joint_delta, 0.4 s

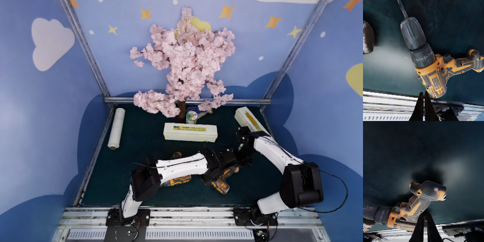R joints 10 87 60 -65 -10 35, 232 -239 81, -9 16 -98, -45 -89 -10, 4. L joints -68 115 97 -59 -4 -95, 161 -95 102, 13 -17 -98, 42 -88 21, 3. Camera -124 64 882, 64 -1 -77, 0 -100 1

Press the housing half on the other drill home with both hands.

R462551511518475554499 L455752876259440540499
